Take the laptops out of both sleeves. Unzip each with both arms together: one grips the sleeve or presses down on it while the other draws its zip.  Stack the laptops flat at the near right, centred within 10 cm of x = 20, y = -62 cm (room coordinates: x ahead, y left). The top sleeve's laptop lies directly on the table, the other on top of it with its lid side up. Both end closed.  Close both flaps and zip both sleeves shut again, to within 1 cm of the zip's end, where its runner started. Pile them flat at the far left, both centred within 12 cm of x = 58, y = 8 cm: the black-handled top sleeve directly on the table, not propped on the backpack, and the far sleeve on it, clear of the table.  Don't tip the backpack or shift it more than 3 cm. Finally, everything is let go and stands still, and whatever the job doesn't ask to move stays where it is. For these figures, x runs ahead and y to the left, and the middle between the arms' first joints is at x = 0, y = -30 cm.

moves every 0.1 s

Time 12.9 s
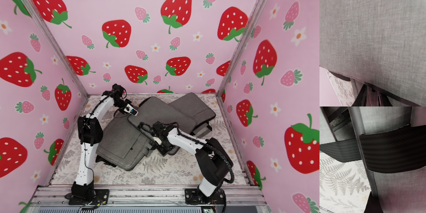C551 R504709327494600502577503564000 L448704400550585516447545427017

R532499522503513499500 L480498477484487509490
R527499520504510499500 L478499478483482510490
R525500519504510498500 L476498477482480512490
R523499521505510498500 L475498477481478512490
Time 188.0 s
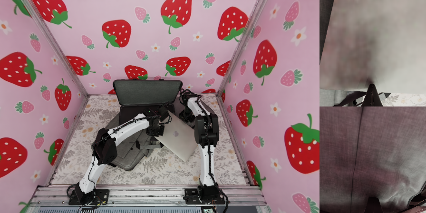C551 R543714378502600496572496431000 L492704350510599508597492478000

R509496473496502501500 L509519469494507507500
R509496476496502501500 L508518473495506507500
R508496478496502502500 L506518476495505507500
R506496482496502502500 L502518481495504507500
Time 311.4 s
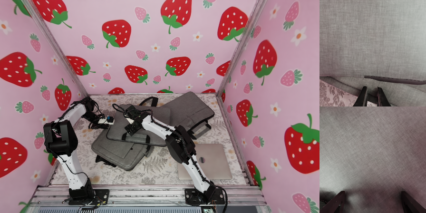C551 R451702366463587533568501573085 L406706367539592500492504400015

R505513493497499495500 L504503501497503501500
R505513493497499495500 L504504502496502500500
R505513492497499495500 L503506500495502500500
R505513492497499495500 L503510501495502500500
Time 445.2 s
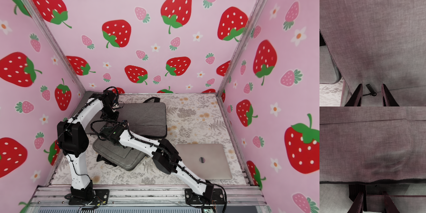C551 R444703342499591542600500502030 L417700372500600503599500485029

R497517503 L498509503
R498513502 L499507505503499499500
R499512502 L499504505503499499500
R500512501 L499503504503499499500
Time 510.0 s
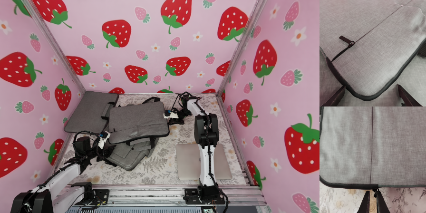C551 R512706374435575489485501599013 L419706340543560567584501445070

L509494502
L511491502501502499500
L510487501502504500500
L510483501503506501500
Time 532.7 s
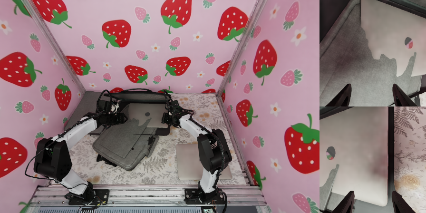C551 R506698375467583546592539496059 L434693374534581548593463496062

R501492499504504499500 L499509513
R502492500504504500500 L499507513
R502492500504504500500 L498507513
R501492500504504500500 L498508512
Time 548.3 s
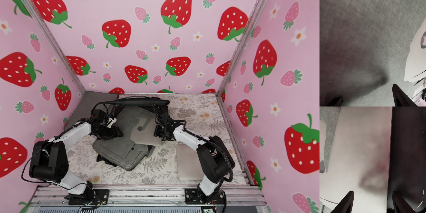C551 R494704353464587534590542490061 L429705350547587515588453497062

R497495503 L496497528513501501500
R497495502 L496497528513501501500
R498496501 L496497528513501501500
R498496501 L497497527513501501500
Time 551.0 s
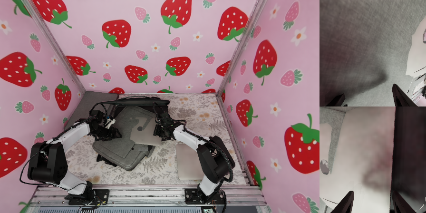C551 R493703354463586536590543490061 L427704348547587513588453497062

L496484539521498503500
L497485538520498503500
L497486538519498503500
L497487537518498502500
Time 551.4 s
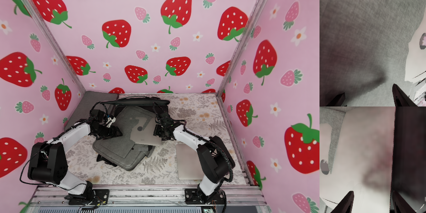C551 R493703354463586536590543490061 L428704351546587519589454494062

L497487537518498502500
L496488534516498502500
L496488531515498502500
L495487528515498502500
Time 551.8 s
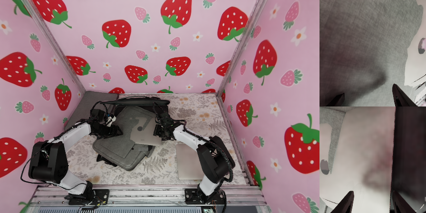C551 R493703354463586536590543490061 L428704353546586521588454494062

L495487528515499503500
L495486527514499503500
L495485527514499503500
L496486526514499502500
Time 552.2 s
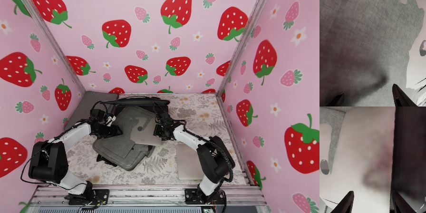C551 R493703354463586536590543490061 L427704355545586524589455494062

L497486523512499501500
L498487519510500500500
L499488514508500500500
L500491509505501500500
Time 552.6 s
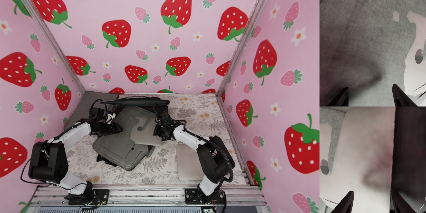C551 R493703354463586536590543490061 L427702359544584531590456491062

L501494503503501500500
L500496501
L500498499
hold
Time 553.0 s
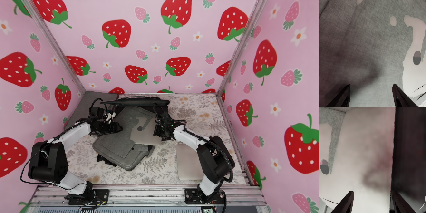C551 R493703354463586536590543490061 L427701360544584532590457489062

hold
hold
hold
L501501498
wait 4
R500500498499500500500 L501504494
R499500496498501500500 L501508490497500500500
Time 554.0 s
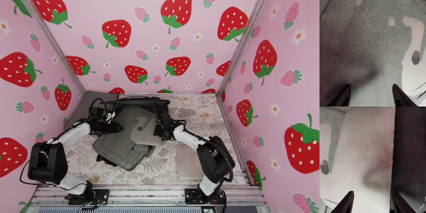C551 R493703354463586536590543490061 L427701360544584533590457489062

R500500497 L502511490
R500501497 L503514493
R499501498 L507513495
R497502498 L511511497
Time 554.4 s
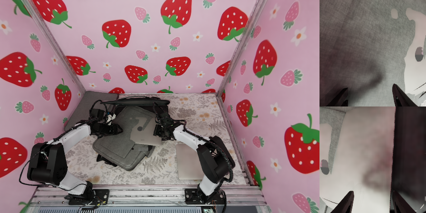C551 R493703354463586536590543490061 L428703358544584531589457489062

R495502499 L513509498
R492502499 L511508498
R489501499 L511506498
R488499501 L512505497
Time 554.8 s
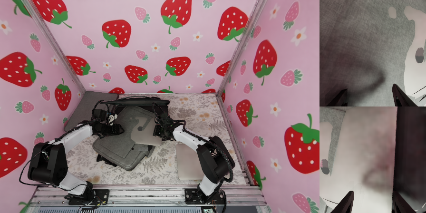C551 R493703354464586536590542489061 L430704358542585532591459490062

R489494501 L512498497
R489489502 L511493496498500497500
R489483502 L511486496498501497500
R489478503 L511479496498501497500
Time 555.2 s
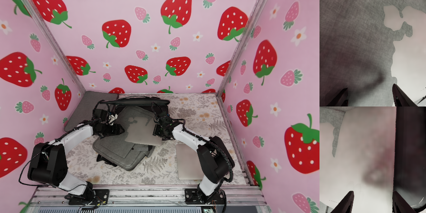C551 R493701353466587535591540487061 L430703358541586532591460491062

R488481503 L510481497499501496500
R488484503500499503500 L510485498500501496500
R493493499 L507492498499500497500
R496496498 L504498498498500498500
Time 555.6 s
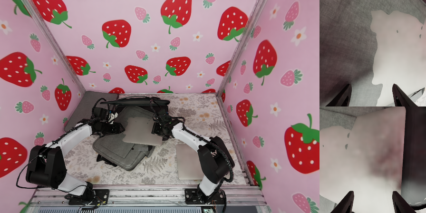C551 R491698354464586535590542489061 L432699357543584532590459489062

R496496499 L504499499
R496496500 L504499499
R496497500 L503499500
R497499500 L502500500
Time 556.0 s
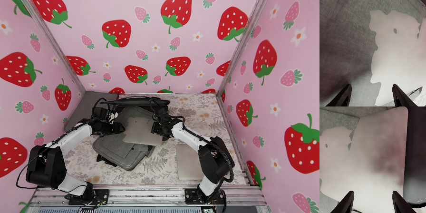C551 R490696354463586535590543489061 L433698357544584532590457489062

R499502499
R500503500 L500502500
R500503500 L500503500
R500503500 L500503500
R500503500 L500503500
R500503500 L500502500
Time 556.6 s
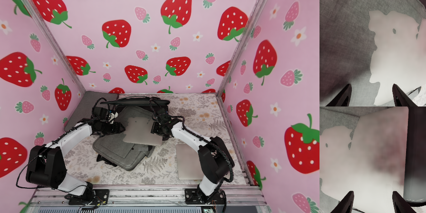C551 R490696354463586535590543488061 L433698357544584532590457489062

R500502501 L500503500
L500502500
L500502500
hold
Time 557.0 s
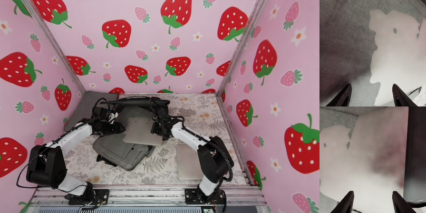C551 R490697354464587534590542488061 L433698357544584531590457490062

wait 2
R490499492496498497500 L508501493494502505500
R480499483490496493500 L516501487488505510500
R473500475486495490500 L521501481483507514500
R475504469483495488500 L517503476480506517500
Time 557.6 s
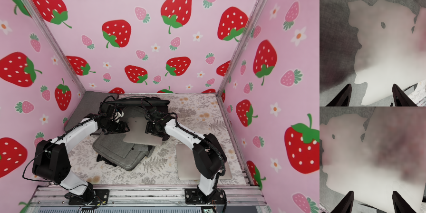C551 R482695352464589528591540491061 L440697356542588523591461486062

R492514474486498489500 L504512477484502514500
R506521482490501491500 L493519481488499510500
R513522488493502494500 L487520486492498507500
R511520492496502495500 L488520492495498505500
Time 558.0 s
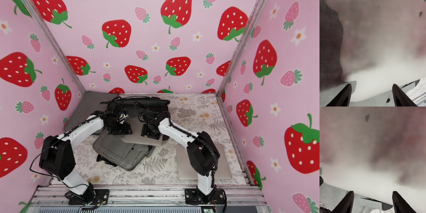C551 R477697347469593518594533490061 L444699352535593511593467486062

R511520494496502496500 L489518493496498505500
R509519496497502497500 L490516495497498504500
R507516491498502497500 L491512492499498503500
R505514485498501498500 L491510487499498503500
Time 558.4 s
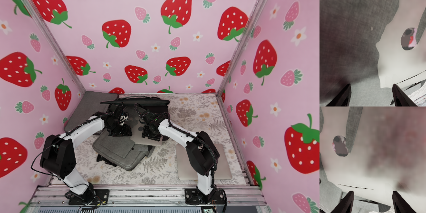C551 R478700345470594517594532489061 L443702350533594509594468487062

R505511480499502498500 L490508480499498503500
R503506478 L488508474498498503500
R503502478 L487507473497498504500
R504502479 L488507474496498504500
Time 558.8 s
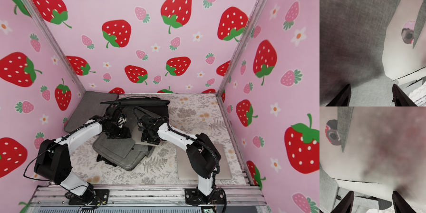C551 R477702340471594516594531489061 L442702347534593512594467486062

R506502484 L489508476496498504500
R507502486 L490508477496498504500
R507501487 L490507477496498504500
R507501487 L490507478496499504500
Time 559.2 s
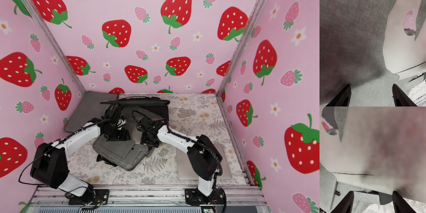C551 R476702336471594515594531489061 L441702344534593513594467487062

R507500487 L490507478496499504500
R508500490 L490507480496499504500
R508499494 L491507483496499504500
R508499497 L491507486496498504500
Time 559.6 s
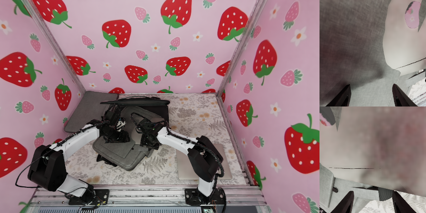C551 R476703334471595515594531488061 L441702341534593512594467487062

R508498498 L491506487496498504500
R508498498 L491506487496499504500
R507498498 L491506487496499504500
R506498499 L492506489497499503500
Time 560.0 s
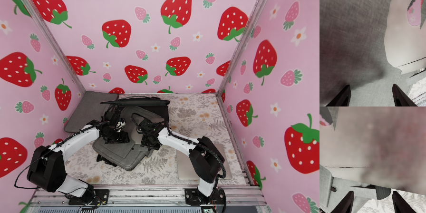C551 R478702333472595516595530488061 L440702340534593511594468487062

R503499500 L494505492497499503500
R502500500 L496504494498499502500
L497504497
L497504497
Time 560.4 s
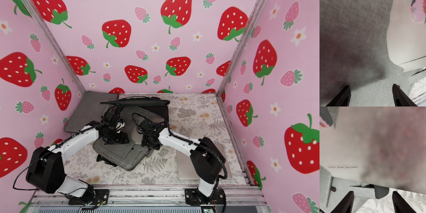C551 R478702333472595517595530487061 L440703339533594511594469488062

L497503497
L498503497
L498503498
L498503498
L498503498
L498503499
L499502499
L499502499
hold
L499502499
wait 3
R511491500503501503500 L491493501501500498500
R522482500506502505500 L483484502503499495500
R530480505510503506500 L478480506506498492500
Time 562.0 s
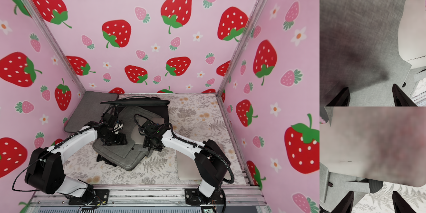C551 R482700331470594519594532487061 L435704336531595507595470493062

R530482513514504507500 L479474514511498489500
R526492528515504504500 L490470531519500488500
R522500538514504500500 L497472542522501489500
R516501549514504499500 L501477552523502491500
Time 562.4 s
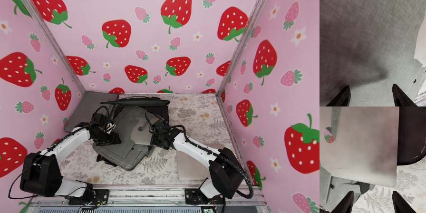C551 R491696337467589532591538486061 L427703338533594512594467498062

R514503551514503498500 L503479558524502492500
R512508551512502497500 L505481563524501492500
R510511551511502497500 L507479567526500492500
R507511552511502498500 L509479570528500493500
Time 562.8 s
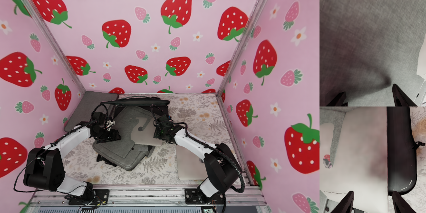C551 R496699350471586542592538486061 L426705347534592520594465498062

R504508554511501499500 L509483575530499493500
R499506543510500500500 L509486561525499494500
R496504531508500500500 L508490548521500495500
R493502520506499500500 L507494536516500496500
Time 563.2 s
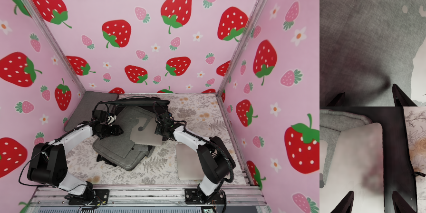C551 R497703359472584546592538486061 L427705358537587533593463494062

R494503515505499500500 L507498527513501497500
R491503514504500500500 L510498522510501497500
R488502513503500500500 L514498518508501497500
R485502512 L517498515507501497500
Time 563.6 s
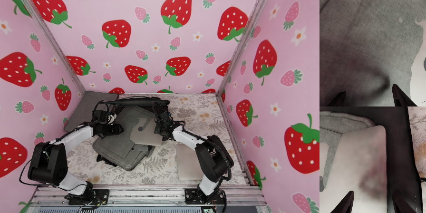C551 R496704360472583548592538487061 L428705361537585538593463493062

R481500512 L521498513506502498500
R482497512 L522498511505502497500
R483497512 L523497508504502497500
R483495507 L519495503503502496500
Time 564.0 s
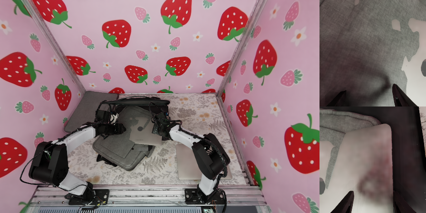C551 R493704361475584548593535487061 L431705362534585541594466493062

R484493502502500502500 L515494498503503496500
R483493494502499503500 L512494490503504495500
R481493488502498504500 L511494483502504494500
R482493488501498505500 L511493484501504494500
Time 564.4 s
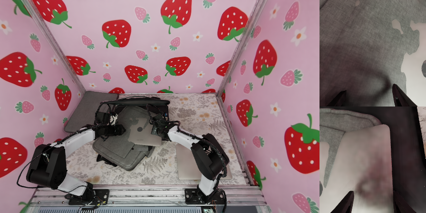C551 R493705359478584550594532486061 L430705360533584544594466493062

R482492486501498506500 L511494483500504494500
R482492487501498506500 L512494484500505494500
R482492487501498506500 L512494483499505494500
R483492489501497506500 L512494484499505494500
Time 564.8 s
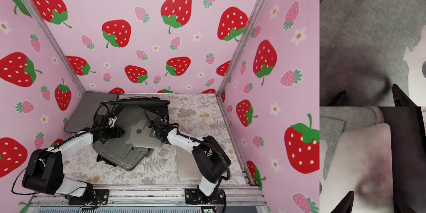C551 R491705355479584550594532486061 L429705357533583545594467493062

R483492491501497507500 L512493486499505494500
R483492491501497507500 L512494485499505494500
R483491491501498507500 L512493485499505494500
R483491492502498507500 L512493486499505494500
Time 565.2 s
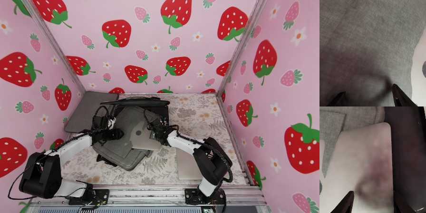C551 R491705352479584549594532486061 L428705354532583544594467493062

R484491495502498507500 L513493489499505494500
R485491498502498506500 L514493492499505494500
R485491501502498506500 L514493493499505494500
R485491501502498506500 L514493494499505494500
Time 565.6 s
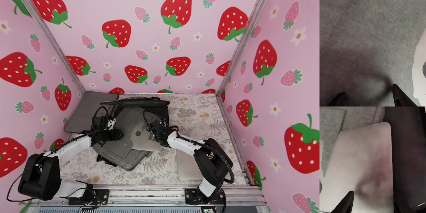C551 R491705351479584549594532485061 L428705353532584544594467493062

R485491501502497507500 L514493494499505493500
R485491501502497507500 L514493494500505493500
R485491502502497506500 L514493494500505494500
R486491502502498506500 L514493495500505494500
R486491502502498506500 L514493498500505494500
